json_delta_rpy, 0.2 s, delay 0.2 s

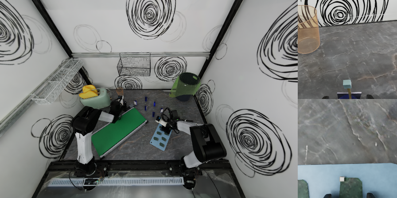R 285 -185 17, 25 46 -85, 87 -49 -1, 38. L 525 169 59, 93 -13 -36, -14 -99 -1, 40. Camera -55 -71 801, 64 0 -77, 0 -100 0

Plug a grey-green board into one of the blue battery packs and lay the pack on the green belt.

{"right": {"position": {"x": 0.0, "y": -0.2, "z": -0.4}, "grip": 0.40}, "left": {"position": {"x": 0.8, "y": 0.3, "z": 0.9}, "rotation": {"roll": -0.1, "pitch": -0.1, "yaw": 0.0}}}
